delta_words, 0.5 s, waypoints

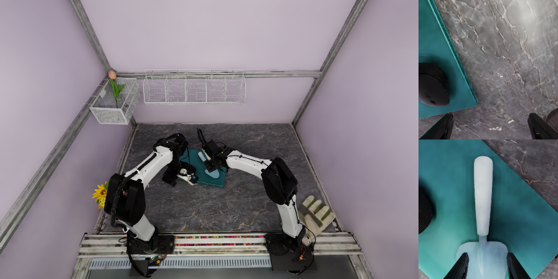R 10 835 497, -23 89 39, 85 -2 53, 44. L -158 782 389, -2 100 -2, -45 -3 -89, 81. Camera 900, 0 78 63, 100 0 0

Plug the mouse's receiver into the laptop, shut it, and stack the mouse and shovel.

R right 54 up 49 near 62 tipaway 1 tipleft 2 open 1 L tipaway 0 open 1
